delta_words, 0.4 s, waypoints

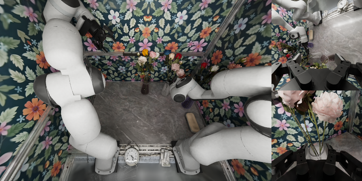R 339 661 611, 19 46 87, 90 26 -34, 46. L -158 312 583, 64 70 -30, -74 68 0, 85. Camera 916, 0 79 61, 100 0 0

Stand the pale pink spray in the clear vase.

R left 26 up 35 near 56 ccw 8 tipright 1 close 1 L right 0 tipaway 0
